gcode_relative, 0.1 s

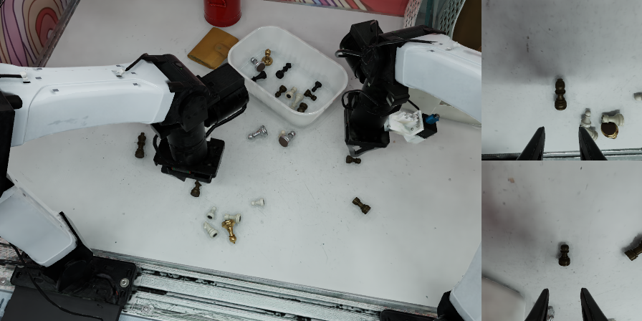R 312 -140 67, 1 1 -100, -100 -8 -1, 31. L 192 137 69, 0 0 -100, -6 -100 0, 35. Camera -121 3 717, 48 8 -87, 17 -98 1

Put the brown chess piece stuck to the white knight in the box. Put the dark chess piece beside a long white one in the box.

T1 G91 G1 X-0.3 Y-0.1 Z0.1 A0.0 B0.0 C0.0 S32.0
T2 G91 G1 X0.0 Y0.0 Z0.0 A0.0 B0.0 C0.0 S36.7
